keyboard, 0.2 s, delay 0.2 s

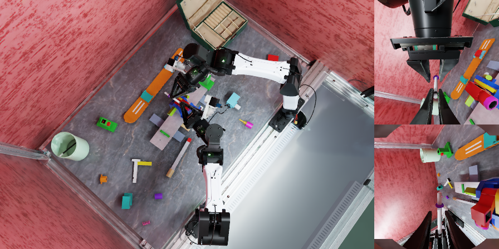R -44 1047 332, -68 49 -54, 42 87 26, 22. L -10 1046 292, -62 8 78, 41 88 24, 7. Camera 1323, 0 98 20, 100 0 0

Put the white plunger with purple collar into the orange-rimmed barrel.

L> x7
